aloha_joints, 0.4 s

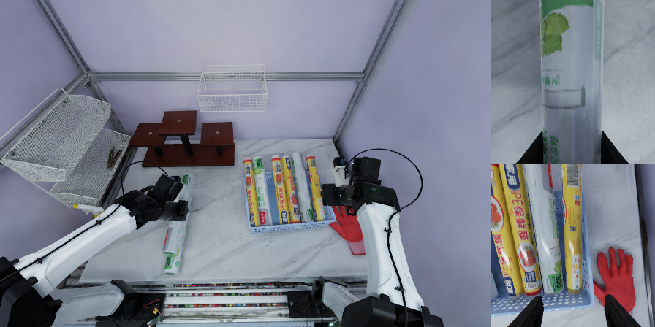R joints -17 68 64 -53 -8 -15, 295 -365 200, 55 -3 -84, -1 -100 3, 56. L joints -30 77 57 -47 -9 -25, 276 172 121, 40 -6 -92, -7 -100 3, 47. Camera -50 -61 793, 63 -1 -78, -2 -100 0
[-0.527, 1.342, 0.994, -0.829, -0.156, -0.442, 0.53, -0.303, 1.181, 1.117, -0.927, -0.139, -0.261, 0.63]

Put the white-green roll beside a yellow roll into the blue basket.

[-0.799, 1.688, 1.459, -0.904, -0.319, -0.749, 0.02, -0.307, 1.206, 1.089, -0.965, -0.152, -0.271, 0.63]
